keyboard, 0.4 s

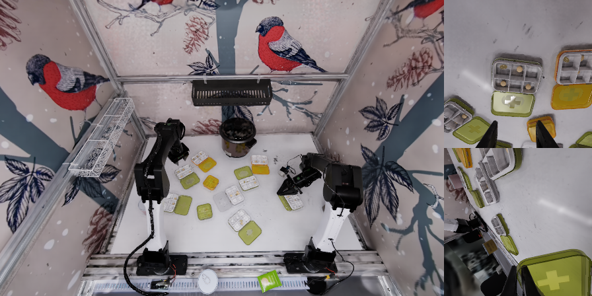R 271 813 401, -78 58 -26, 61 79 -4, 4. L -225 767 562, 1 100 4, 75 -3 66, 36. Camera 887, -1 76 65, 100 1 0

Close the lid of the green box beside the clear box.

R> z15 L> x1
